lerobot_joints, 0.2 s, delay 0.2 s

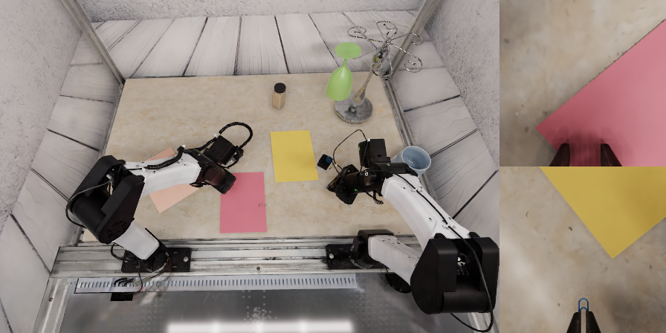R joints 1 61 31 -44 -22 -50, 202 -236 61, 26 38 -89, 81 -58 -1, 6. L joints -39 93 47 -27 -1 0, 251 106 15, 24 -16 -96, -63 -78 -3, 22. Camera -122 9 825, 47 1 -88, -1 -100 -2
{"right_j1.pos": 1.2, "right_j2.pos": 61.4, "right_j3.pos": 31.3, "right_j4.pos": -44.0, "right_j5.pos": -22.5, "right_j6.pos": -49.9, "right_grip.pos": 7, "left_j1.pos": -39.5, "left_j2.pos": 93.0, "left_j3.pos": 47.2, "left_j4.pos": -27.0, "left_j5.pos": -1.1, "left_j6.pos": 0.0, "left_grip.pos": 23}

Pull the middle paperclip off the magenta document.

{"right_j1.pos": -5.7, "right_j2.pos": 60.1, "right_j3.pos": 27.5, "right_j4.pos": -44.1, "right_j5.pos": -21.5, "right_j6.pos": -52.8, "right_grip.pos": 2, "left_j1.pos": -39.1, "left_j2.pos": 96.5, "left_j3.pos": 45.6, "left_j4.pos": -26.1, "left_j5.pos": 0.4, "left_j6.pos": 0.6, "left_grip.pos": 23}
